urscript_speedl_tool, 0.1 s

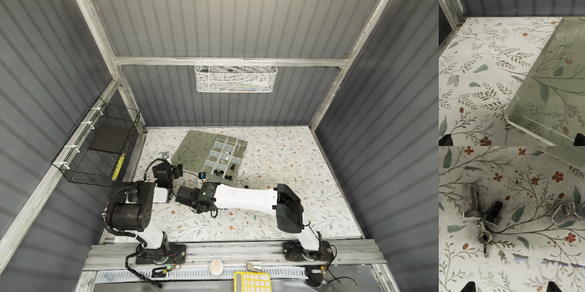R -65 769 321, -9 89 44, 99 3 13, 54. L -265 797 523, -20 42 89, 98 9 18, 94. Camera 877, 0 77 64, 100 0 0

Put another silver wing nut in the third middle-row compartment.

speedl(in_tool([-0.066, -0.092, 0.009, 0.00, 0.30, -0.35]), a=5) # right
rq_move(107) # right
speedl(in_tool([0.000, 0.000, 0.000, 0.00, 0.00, 0.00]), a=5) # left
rq_move(0) # left
